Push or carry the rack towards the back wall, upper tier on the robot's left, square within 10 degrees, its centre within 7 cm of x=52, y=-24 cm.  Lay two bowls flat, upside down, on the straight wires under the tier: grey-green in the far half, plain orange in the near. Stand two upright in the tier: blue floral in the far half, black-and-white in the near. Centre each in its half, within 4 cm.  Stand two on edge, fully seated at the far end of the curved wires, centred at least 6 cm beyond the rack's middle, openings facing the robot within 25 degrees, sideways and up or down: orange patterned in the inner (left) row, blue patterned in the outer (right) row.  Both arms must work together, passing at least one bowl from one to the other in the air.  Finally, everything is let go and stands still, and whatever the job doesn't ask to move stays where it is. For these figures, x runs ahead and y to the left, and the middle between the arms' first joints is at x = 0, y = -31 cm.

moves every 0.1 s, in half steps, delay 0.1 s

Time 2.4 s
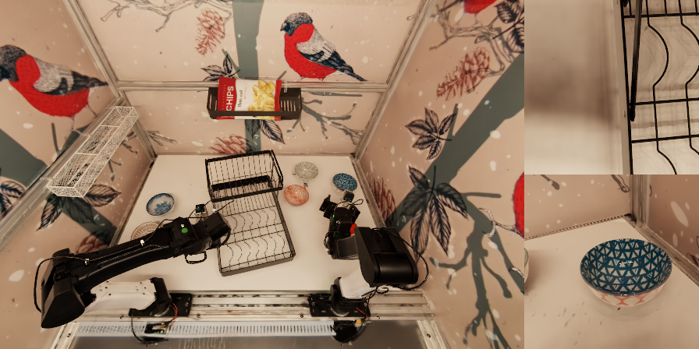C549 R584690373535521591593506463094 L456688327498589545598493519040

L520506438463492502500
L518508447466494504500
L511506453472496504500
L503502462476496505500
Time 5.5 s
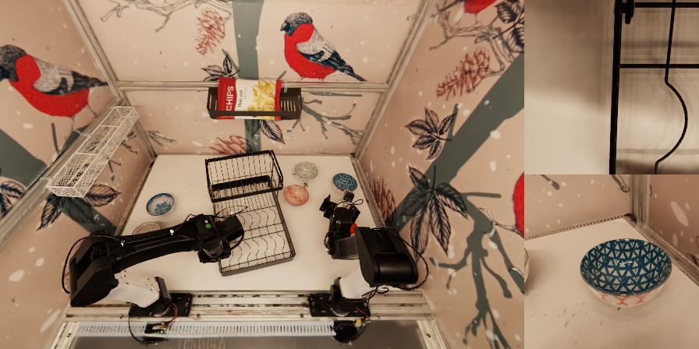C549 R584690373535521591593506463094 L460701318495599516597501526040

L502530514503506497500
L499528511
L496530507
L496530507
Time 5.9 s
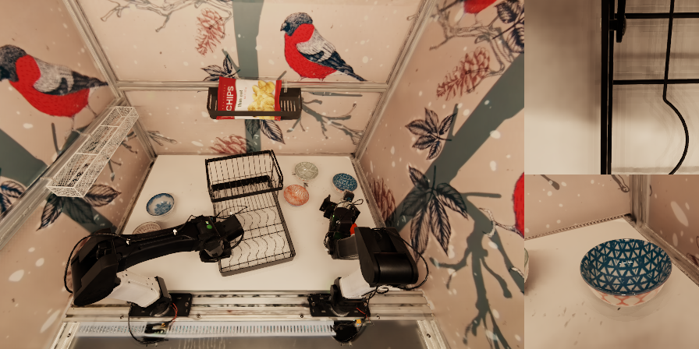C549 R584690373535521591593506463094 L461704320496599517597500524040

L498530507
L498528507
L497524505
L497518505
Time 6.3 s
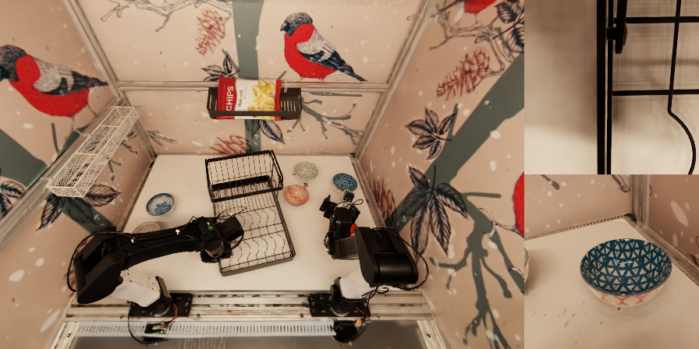C549 R584690373535521591593506463094 L461707321496599517597500524040

L497514503
L494512502
L494512500
L494512500
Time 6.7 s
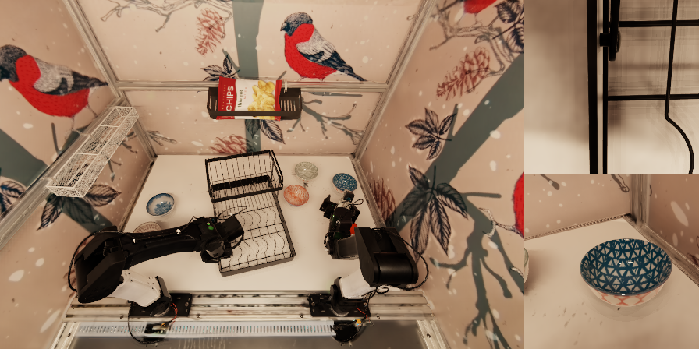C549 R584690373535521591593506463094 L461708321497598517597499524040

L496510499
L498504501
hold
hold
